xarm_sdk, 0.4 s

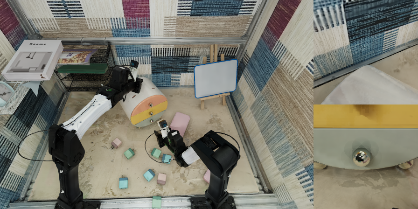R 365 -75 64, 82 46 -35, 49 -87 0, 46. L 541 27 286, 81 -42 -42, -46 -89 0, 21. Camera -112 -45 889, 63 -2 -78, -3 -100 0
right.set_servo_cartesian([364.8, -75.1, 64.4, 180.0, -69.5, 29.2])
right.set_gripper_position(437)
left.set_servo_cartesian([540.8, 26.8, 286.4, -179.9, -65.2, -27.5])
left.set_gripper_position(202)

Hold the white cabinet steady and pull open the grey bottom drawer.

right.set_servo_cartesian([425.0, -35.6, 52.8, 179.9, -72.5, 29.7])
right.set_gripper_position(439)
left.set_servo_cartesian([534.1, 33.2, 254.3, -180.1, -66.2, -27.2])
left.set_gripper_position(193)
